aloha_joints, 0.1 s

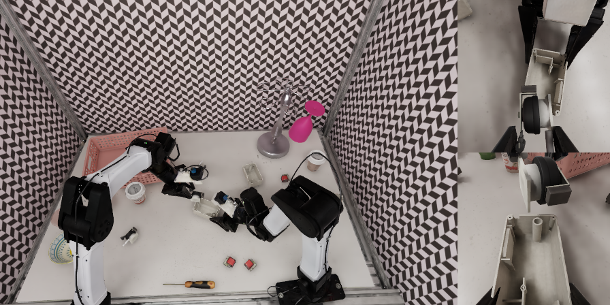R joints 31 105 23 52 -26 -15, 288 -49 30, 44 77 -45, 87 -49 1, 56. L joints -26 120 99 -63 35 81, 340 33 109, -17 -55 -81, -95 31 -1, 31. Camera -147 -36 874, 64 -9 -76, -14 -99 0
[-0.459, 2.092, 1.727, -1.104, 0.609, 1.415, 0.33, 0.535, 1.838, 0.407, 0.908, -0.459, -0.261, 0.60]

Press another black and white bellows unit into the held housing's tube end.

[-0.494, 2.178, 1.782, -1.192, 0.714, 1.603, 0.00, 0.535, 1.826, 0.411, 0.868, -0.454, -0.261, 0.16]
